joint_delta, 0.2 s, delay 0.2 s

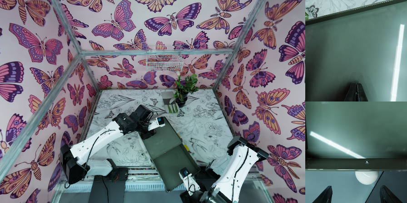R joints 135 82 75 -89 21 110, -110 -112 188, 29 19 -94, 45 -89 -4, 67. L joints -48 72 69 -55 17 26, 174 38 223, 12 -58 -81, -98 -21 0, 0. Camera -153 47 902, 64 0 -77, -1 -100 -1

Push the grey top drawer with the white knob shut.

R426479436518674435501 L500503499491493499500
